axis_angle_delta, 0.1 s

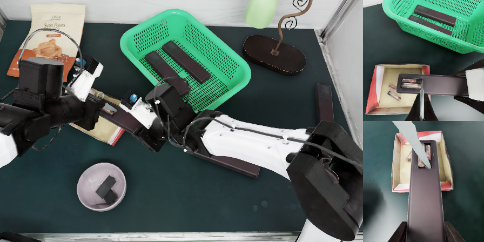R 314 74 78, 36 58 -73, 85 -52 0, 47. L 339 169 160, 58 -40 -71, -49 -87 9, 4. Camera -7 6 728, 47 -5 -88, -1 -100 5

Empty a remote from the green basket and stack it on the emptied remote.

right position: -0.2 0.2 0.0; rotation: 0.14 -0.34 0.93 0.6; gripper: 0.0
left position: -1.1 -0.1 -0.7; rotation: 0.77 -0.64 0.04 9.2; gripper: 0.0
